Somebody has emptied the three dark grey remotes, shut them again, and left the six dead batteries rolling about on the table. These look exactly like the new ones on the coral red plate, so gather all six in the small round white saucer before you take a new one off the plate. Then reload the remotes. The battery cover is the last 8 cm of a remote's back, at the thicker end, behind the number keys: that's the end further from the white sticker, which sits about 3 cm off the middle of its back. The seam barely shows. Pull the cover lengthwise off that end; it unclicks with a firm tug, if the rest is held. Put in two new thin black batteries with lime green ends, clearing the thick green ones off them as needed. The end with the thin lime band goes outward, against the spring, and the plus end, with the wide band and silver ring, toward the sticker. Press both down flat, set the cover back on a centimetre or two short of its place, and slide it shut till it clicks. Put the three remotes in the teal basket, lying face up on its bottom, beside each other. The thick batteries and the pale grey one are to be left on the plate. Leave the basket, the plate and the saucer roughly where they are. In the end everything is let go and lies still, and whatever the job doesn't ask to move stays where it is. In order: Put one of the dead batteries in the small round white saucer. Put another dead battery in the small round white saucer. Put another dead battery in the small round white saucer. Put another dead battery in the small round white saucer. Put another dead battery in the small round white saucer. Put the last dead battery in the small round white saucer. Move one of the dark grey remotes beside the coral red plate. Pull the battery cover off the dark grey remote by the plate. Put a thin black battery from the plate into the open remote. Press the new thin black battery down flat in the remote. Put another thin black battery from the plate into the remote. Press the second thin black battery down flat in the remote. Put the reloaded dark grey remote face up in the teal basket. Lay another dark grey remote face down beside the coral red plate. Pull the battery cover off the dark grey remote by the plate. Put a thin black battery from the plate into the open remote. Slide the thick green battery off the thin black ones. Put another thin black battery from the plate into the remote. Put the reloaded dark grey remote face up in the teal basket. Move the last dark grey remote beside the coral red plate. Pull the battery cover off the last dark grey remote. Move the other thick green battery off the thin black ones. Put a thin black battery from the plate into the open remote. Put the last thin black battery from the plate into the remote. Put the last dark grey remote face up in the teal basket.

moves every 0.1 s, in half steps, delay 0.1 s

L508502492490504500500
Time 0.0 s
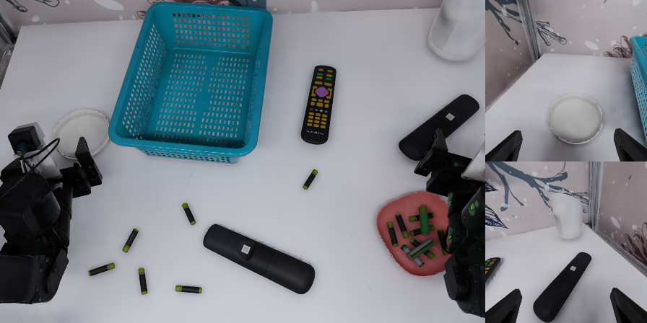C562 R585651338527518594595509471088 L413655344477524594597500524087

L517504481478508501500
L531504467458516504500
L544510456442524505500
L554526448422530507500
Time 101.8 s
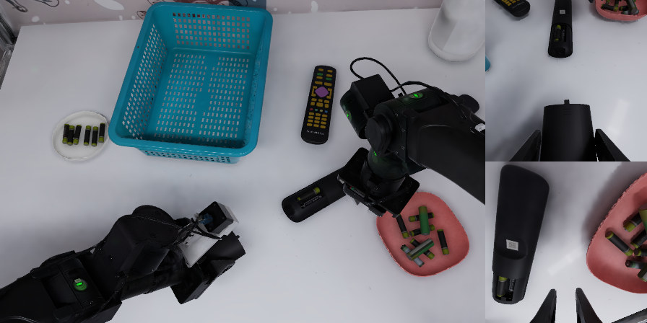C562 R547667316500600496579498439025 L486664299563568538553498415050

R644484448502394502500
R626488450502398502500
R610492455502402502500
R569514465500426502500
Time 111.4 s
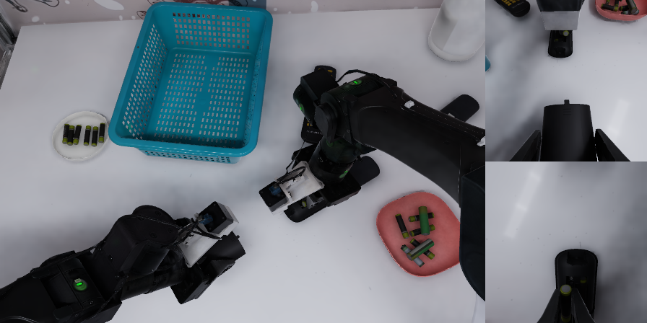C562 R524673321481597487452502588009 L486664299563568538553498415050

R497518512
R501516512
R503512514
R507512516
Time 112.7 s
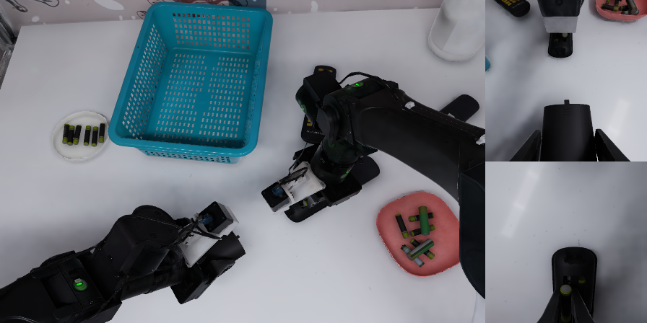C562 R524675323481597489451501587009 L486664299563568538553498415050

R500504504
hold
hold
R500498504
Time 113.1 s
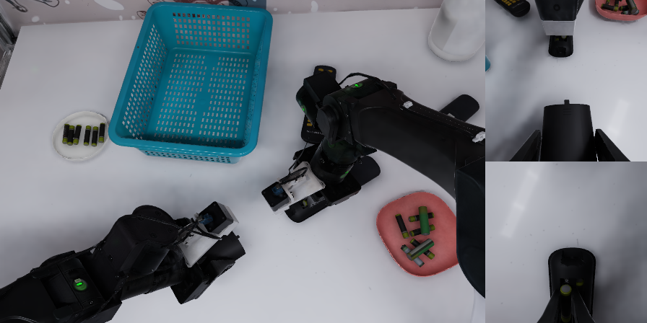C562 R524676323481597488451501587009 L486664299563568538553498415050

R500498504
hold
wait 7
R502500498500500500514
R502498498500500500507
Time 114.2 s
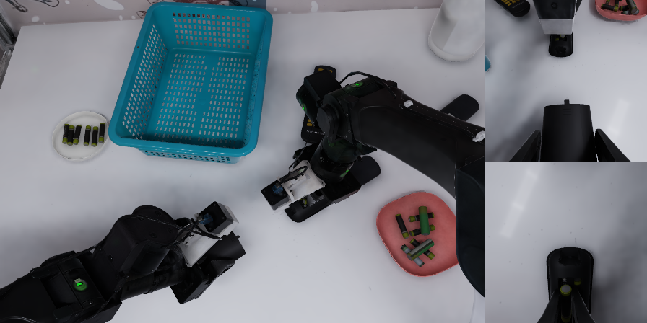C562 R524675324480597489451500587010 L486664299563568538553498415050

R502492498504500494505
R502486500507500488500
R502486500513500475500
R502484498518500465500
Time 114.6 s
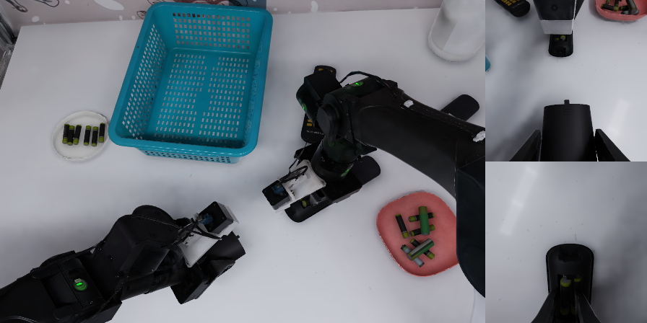C562 R525675324484598491452500587016 L486664299563568538553498415050

R498484494519502467500
R502484494517504471500
R508482500513506481500
R510480500509506488500
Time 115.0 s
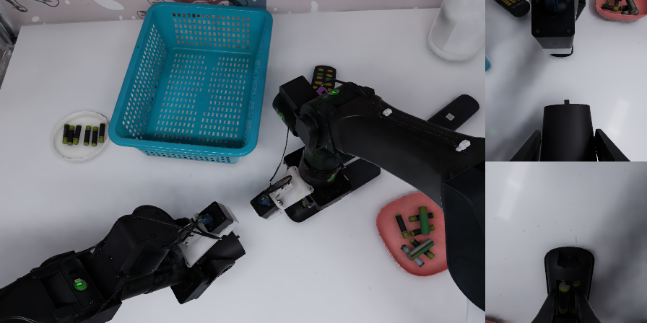C562 R524675324498600498450501587016 L486664299563568538553498415050

R504480498506504494500
R500480496
R496480494
R496482494
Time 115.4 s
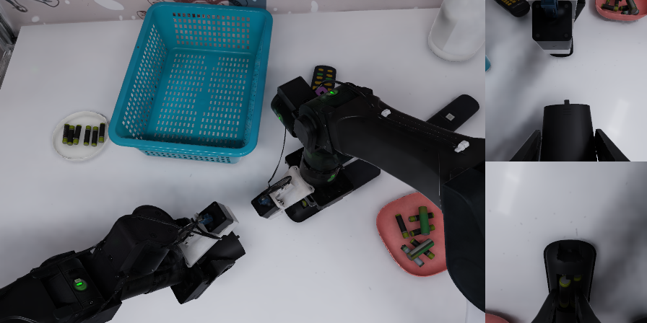C562 R526675325502600499451502587016 L486664299563568538553498415050

R496482494
R498484498
R500490498
hold
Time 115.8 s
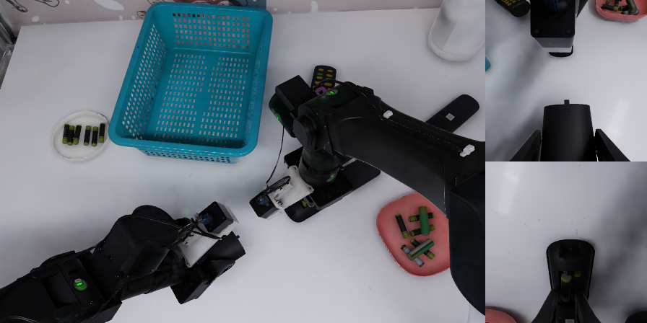C562 R525673324502600501452500588016 L486664299563568538553498415050

hold
hold
hold
R498506498500498500491
R496508496500498500491
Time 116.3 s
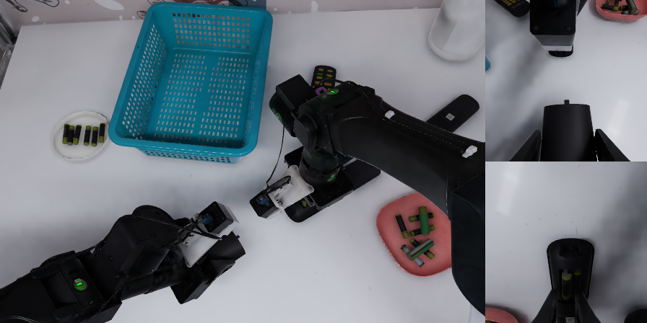C562 R525673324502600501452500588014 L486664299563568538553498415050

R496512496
R498518498
R502522498
R504528498
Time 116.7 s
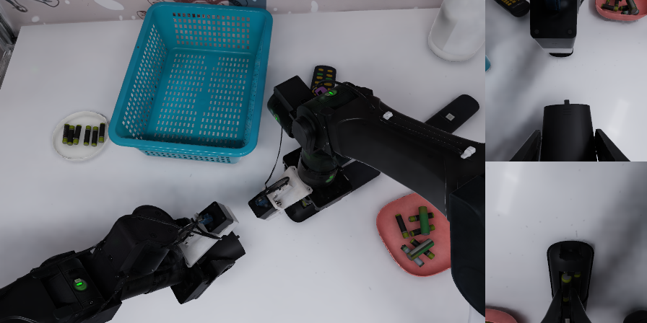C562 R525673324502600501451500587005 L486664299563568538553498415050

R506536494
R506542492
R508548490
R509556486
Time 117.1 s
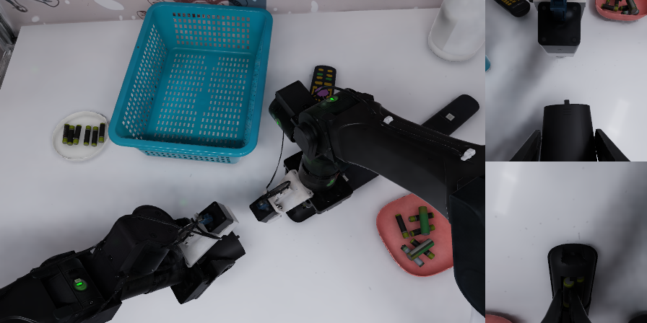C562 R525675323501600502451498587005 L486664299563568538553498415050

R513564481
R515572477494500496500
R513566479492500496500
R513564479490500494500
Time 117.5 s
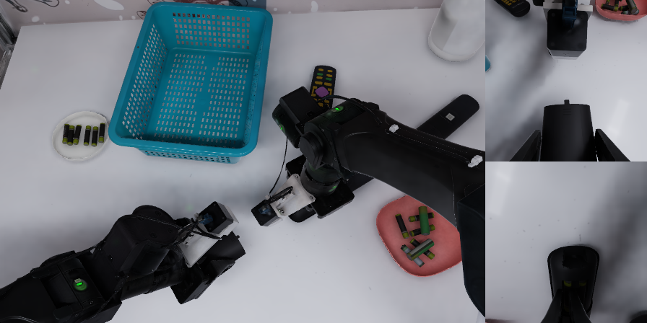C562 R525676323499600506451494587005 L486664299563568538553498415050

R513564479488500493500
R515564477486500493500
R511546485486500493500
R506528492486500493500
R502514498486500493500
R500504504488500493500
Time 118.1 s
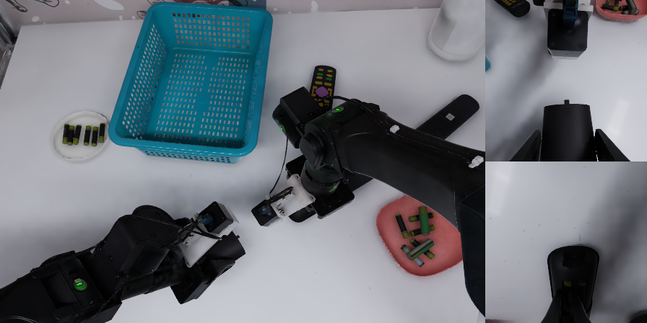C562 R525676323499600506451495587005 L486664299563568538553498415050

R500504502490500494500
R504510498492500496500
R508520492492500494500
R508524492492500496500
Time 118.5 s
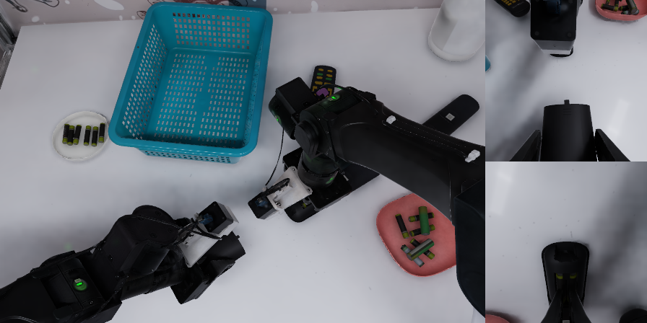C562 R524673324500600504451496587005 L486664299563568538553498415050

R506524494492500496500
R506524494492500496500
R506522494494500496500
R504514498
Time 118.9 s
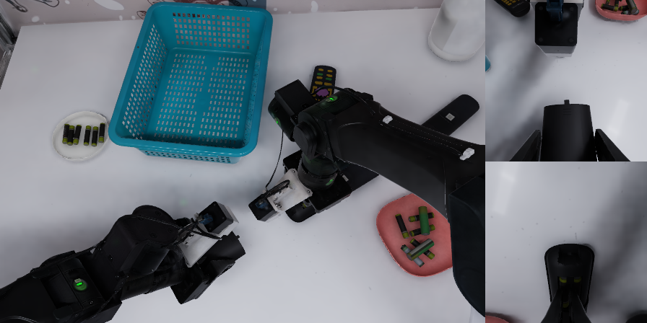C562 R525675324501600502451499587005 L486664299563568538553498415050

R502504500
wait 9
R500480500
R500458500
R514450503500530500500
R528450507500560502500
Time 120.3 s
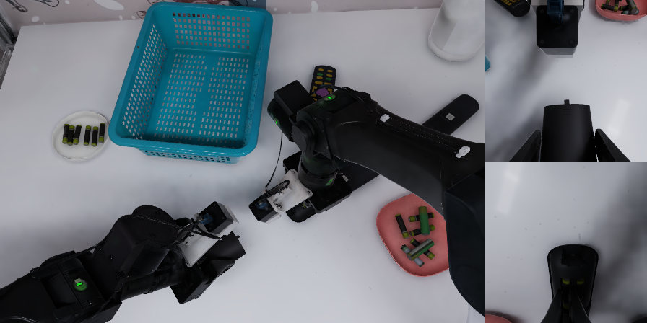C562 R525674323502600500452501588005 L486664299563568538553498415050

R544462504502594502500
R556464508504616502500
R556466508506630502540
R556468506506636502540
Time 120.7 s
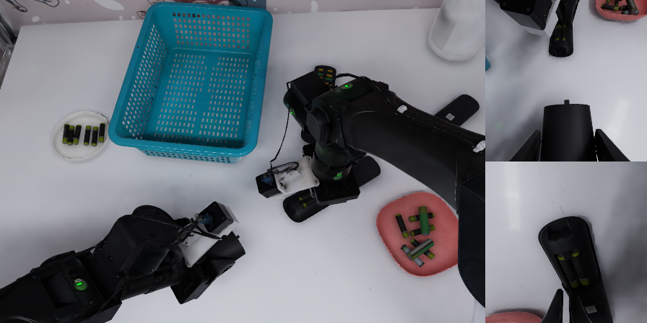C562 R532672324504600497492503600014 L486664299563568538553498415050

R552472508506638502540
R550472510508640502528
R545472516508640502519
R541472520510640502505
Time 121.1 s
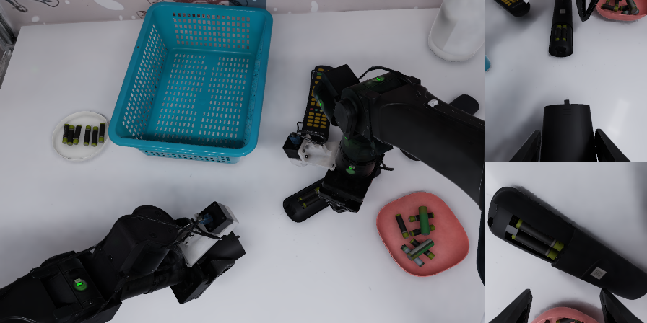C562 R540672325504600495555502584069 L486664299563568538553498415050

R535472526510640502500
R531472529510640502500
R526472537510642502500 L521502515500500500490
R522472545510642502500 L543506530
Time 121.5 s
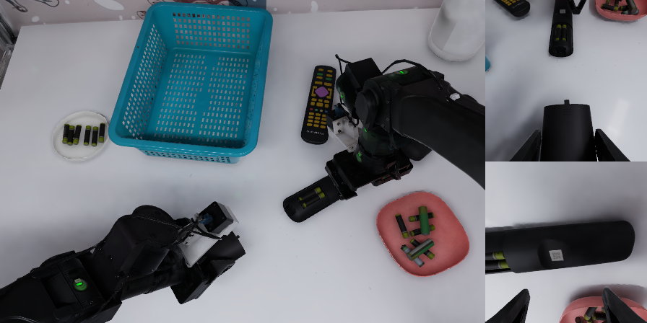C562 R546672327503600494595499532071 L486664299563568538553498415050

R518476549510642500500 L585506560502504498490
R516486547506642500500 L618496585506506492490
R516490543504638500500 L641488600507508488490
R516488543504634500500 L646486598509510486490
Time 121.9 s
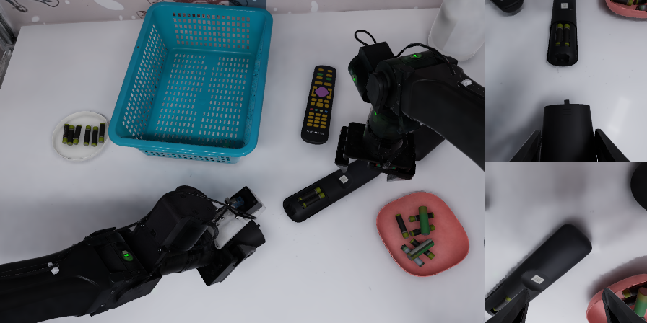C562 R548670333501600495594498466071 L497670308560572535553497415049

R514486535506618500500 L628492582507510488490
R511488530506602500500 L607502565506510490490
R509496522504572500500 L566518537504508494490
R507502522504548500500 L539528516502508496490
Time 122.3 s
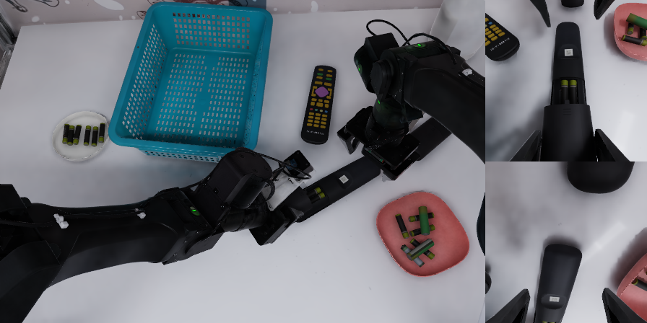C562 R549671338499600495563497422071 L517671322564568536551497414049

R507500520506528500500 L518520503502506498490
R505494518506516500500 L514506501502506496490
R503488518508510500500 L514496501504504496490
R503486518510508500500 L512494501504504496490
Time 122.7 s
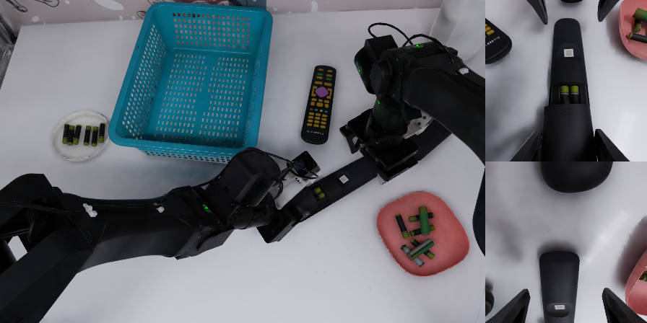C562 R550673338498600493552495415071 L518674323564568535550497413049

R503486520510506500500 L510496500502504496490
R503486518508504500500 L508498500
R503486518508504500500 L508500498
R503488514508502500500 L506502498
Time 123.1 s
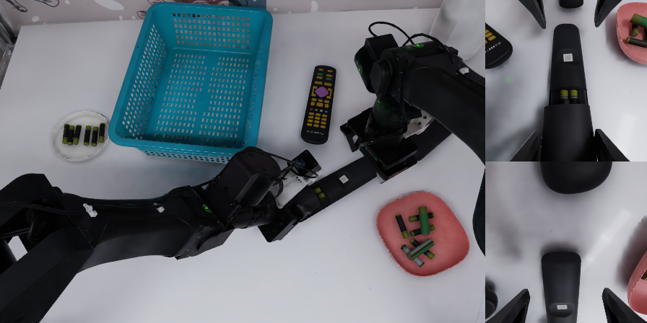C562 R550672339498600495550496414071 L519674323565567535549497413049

R504492508 L504502500
R504494504
R504494500
R502496500
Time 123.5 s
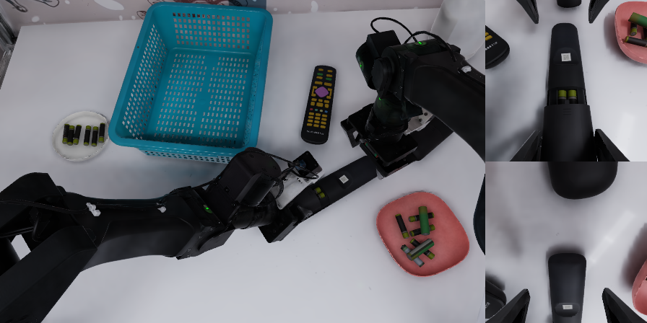C562 R550672341498600497549498413071 L520674323566567534549497413049

R502496498
R502496498
R500496496
R500496496
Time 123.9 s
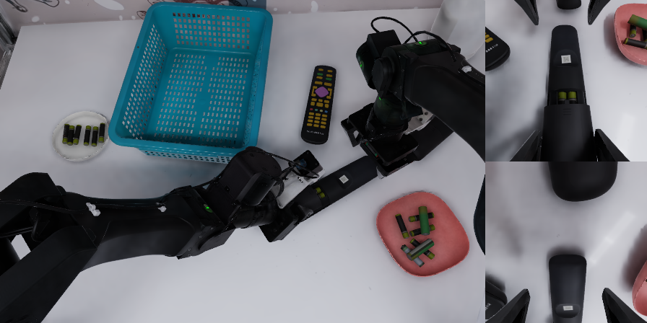C562 R550672341498600497549499413071 L520674323566567535549497413049

R500496496
hold
hold
hold
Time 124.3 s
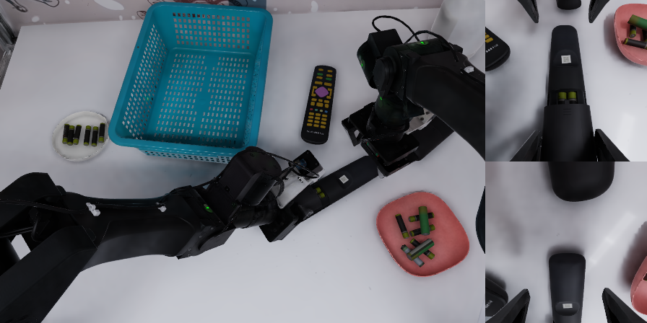C562 R550671341498600498549499413071 L520674323566567535549497413049

R500516498
R500528500
R502534500498502500500
R500532504
R500532506
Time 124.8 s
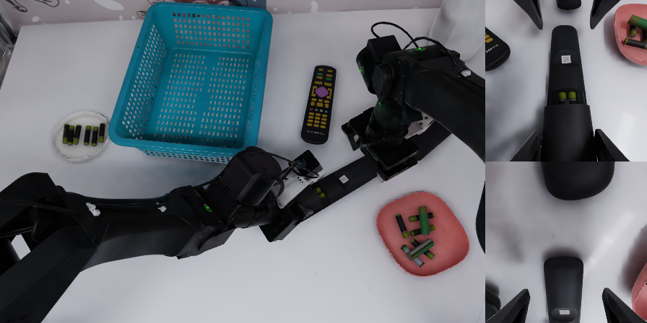C562 R550674340498600498549499413071 L520674323566567535549497413049

R500534504
R500538502
R500540502
R502542500
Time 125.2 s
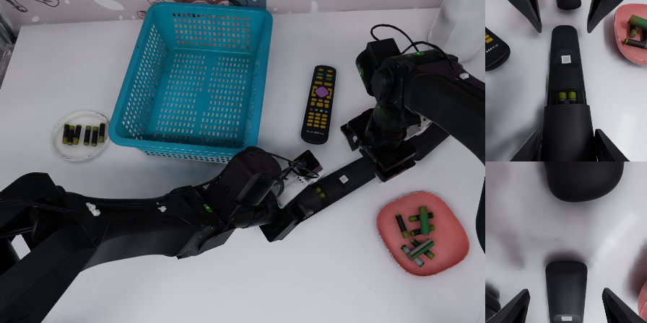C562 R550675341498600499549500413071 L520674323566567535549497413049

R502540500
R502538498
R502534498494502498500
R502530498494502498500
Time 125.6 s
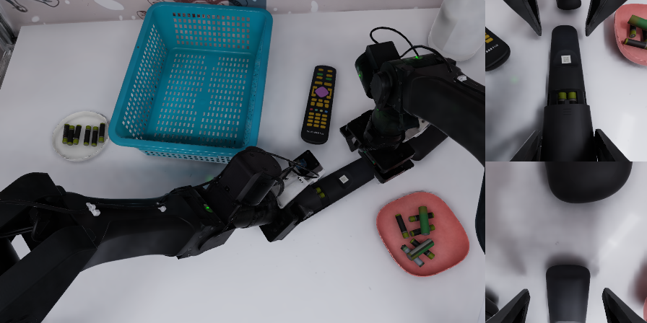C562 R550677341498600500549501413071 L520674323566567535549497413049

R502530496494502498500
R502526496494500498500
R502514496
R500504500
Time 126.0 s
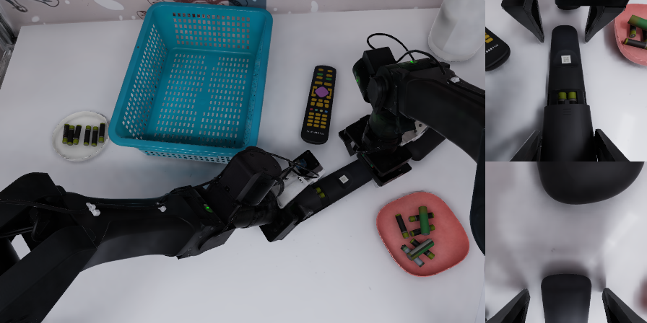C562 R550680341498600498549499413071 L520674323566567535549497413049

hold
hold
R500498500500500500460
R500498500500500500460
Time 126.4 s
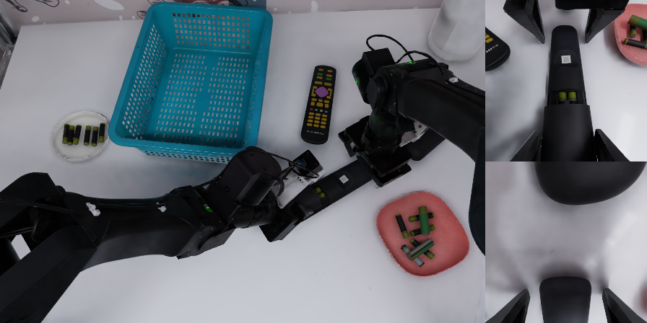C562 R550681341499600497549498413062 L520674323566567535549497413049

R500498500500500500460
R500498500500500500460
R500498500500500500460
R500498500500500500460
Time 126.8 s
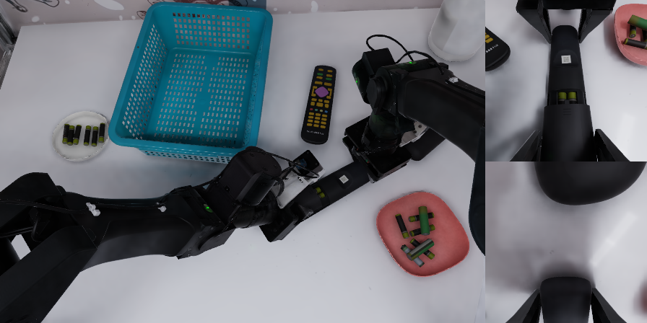C562 R550681341499600497549498413047 L520674323566567535549497413049

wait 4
L500506500
L504512500
L504522500
L504526502
L506514504
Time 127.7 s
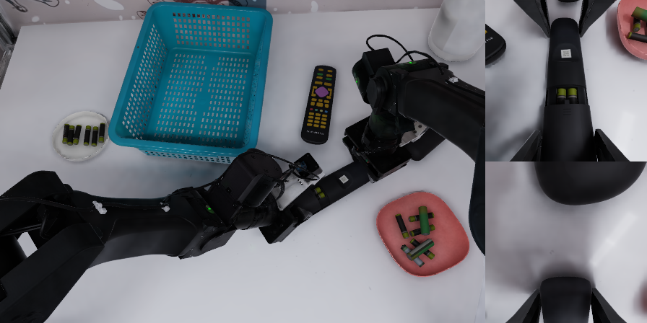C562 R550681341499600497549498413047 L520677323565568534549497413049

L510506506
L512508505
L514506507
L514506507
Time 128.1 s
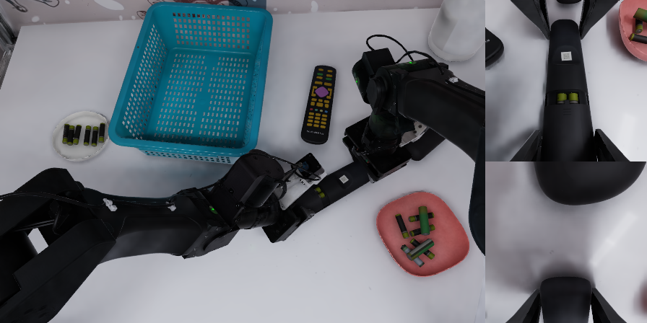C562 R550681341499600497549498413047 L522677324567566534548497412049

L514506505
L514506505
L512506503
L508506502
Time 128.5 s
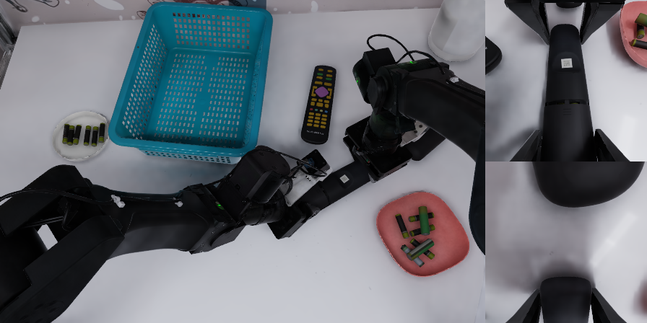C562 R551681341499600497549498413047 L524677326567566534548497412049

L504506498
L504506498
L504506498
L504506498
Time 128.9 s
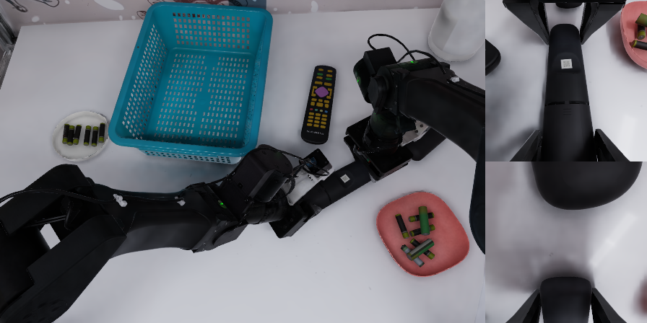C562 R551681341499600498548498413047 L524677326566566534548497412049

L502506498
L500506500
L498506500
L498504500
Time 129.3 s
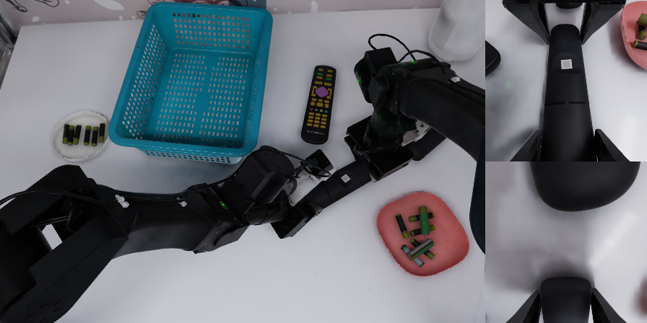C562 R551681341499600498548498412047 L525677326566566535548498412049

L498504500
L498504500
L498504500
L498504500
L492504496
L486502493
L482502491
L477502487
L471502483
